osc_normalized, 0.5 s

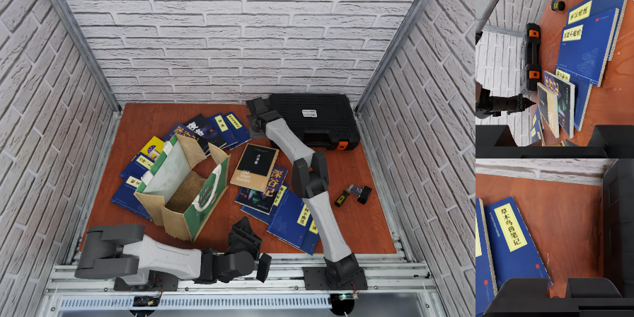R 561 -70 36, 59 6 -80, 11 -99 0, 0. L 155 -8 108, 76 -54 -37, -40 6 -91, 31. Camera -118 25 928, 54 -1 -84, -1 -100 1

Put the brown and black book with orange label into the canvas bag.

[-0.001, -0.004, -0.073, 0.000, 0.000, 0.000, 1.00, 0.000, 0.000, 0.000, 0.000, 0.000, 0.000, 0.16]
